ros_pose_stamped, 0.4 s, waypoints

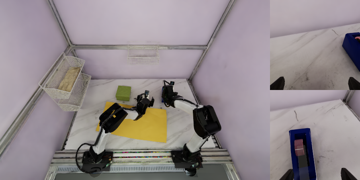R 458 -254 125, 74 -33 -58, -34 -93 9, 70. L 439 -56 104, 91 -30 -27, -32 -95 -1, 92. Camera -122 60 885, 63 -1 -78, -1 -100 1
right_pose: {position: {x: 0.4578, y: -0.2544, z: 0.1254}, orientation: {x: 0.880, y: -0.135, z: 0.440, w: 0.120}}
right_gripper: {position: 0.0697}
left_pose: {position: {x: 0.4394, y: -0.0561, z: 0.1039}, orientation: {x: 0.787, y: -0.130, z: 0.596, w: 0.093}}
left_gripper: {position: 0.0924}

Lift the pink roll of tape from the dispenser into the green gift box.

right_pose: {position: {x: 0.4874, y: -0.2355, z: 0.1230}, orientation: {x: 0.957, y: -0.105, z: 0.266, w: 0.040}}
right_gripper: {position: 0.0696}
left_pose: {position: {x: 0.4365, y: -0.0694, z: 0.1015}, orientation: {x: 0.784, y: -0.129, z: 0.600, w: 0.093}}
